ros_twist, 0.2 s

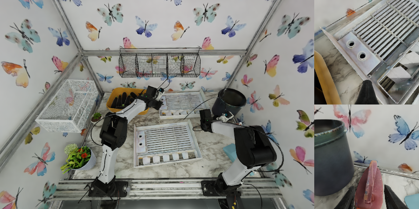R 347 -421 119, 25 -94 -23, -96 -26 1, 48. L 520 24 113, 53 -43 -73, -62 -78 0, 0. Camera -53 42 802, 63 0 -77, -1 -100 0

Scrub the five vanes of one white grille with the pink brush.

right_twist: {linear: {x: 0.004, y: -0.013, z: -0.031}, angular: {x: 0.00, y: -0.02, z: -0.04}}
right_gripper: {position: 0.047}
left_twist: {linear: {x: 0.000, y: 0.000, z: 0.000}, angular: {x: 0.00, y: 0.00, z: 0.00}}
left_gripper: {position: 0.000}
